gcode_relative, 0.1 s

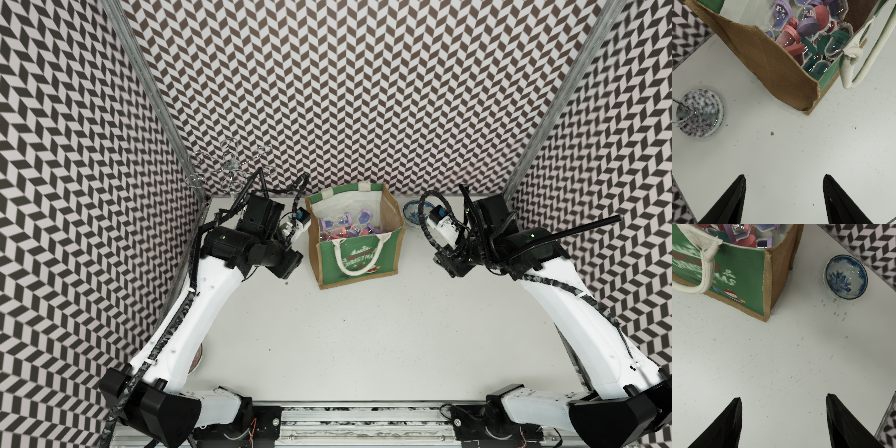R 308 -191 260, 53 20 -82, 59 -78 19, 56. L 307 184 254, 49 -23 -84, -62 -77 -15, 57. Camera -112 62 883, 63 1 -77, 0 -100 -1

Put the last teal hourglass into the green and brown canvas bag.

T1 G91 G1 X0.0 Y0.0 Z0.0 A0.0 B0.0 C0.0 S56.1
T2 G91 G1 X0.0 Y0.0 Z0.0 A0.1 B-0.2 C0.1 S57.4
